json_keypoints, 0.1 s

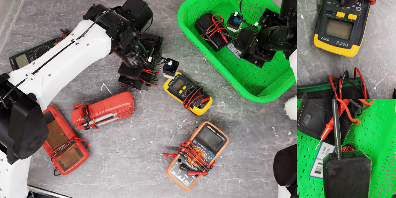R 590 -194 92, 44 19 -88, 89 -22 40, 88. L 420 65 84, 0 -45 -89, -98 16 -8, 87. Camera 153 3 750, 28 7 -96, 25 -97 0
{"right": {"points": [537.0, -217.4, 197.0, 542.2, -182.5, 70.3, 638.2, -205.9, 113.7]}, "left": {"points": [420.8, 119.2, 190.6, 367.5, 73.5, 79.4, 473.2, 55.8, 88.0]}}

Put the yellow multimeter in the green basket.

{"right": {"points": [516.1, -209.8, 230.3, 518.6, -168.7, 105.2, 615.5, -196.6, 145.0]}, "left": {"points": [421.4, 151.6, 199.2, 373.3, 101.3, 87.4, 481.0, 93.7, 97.0]}}
